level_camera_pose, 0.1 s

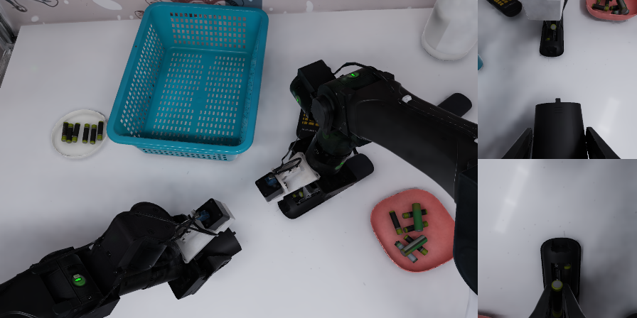R 96 669 297, -19 98 -12, -47 1 88, 9. L -61 646 190, 63 67 39, 54 -1 -84, 50. Camera 724, -3 88 47, 100 3 0
R524667324481598488453501588009 L485662298563567539554499416050

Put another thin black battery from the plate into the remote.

R523667323480597487451501587000 L485662298563567539554499416048
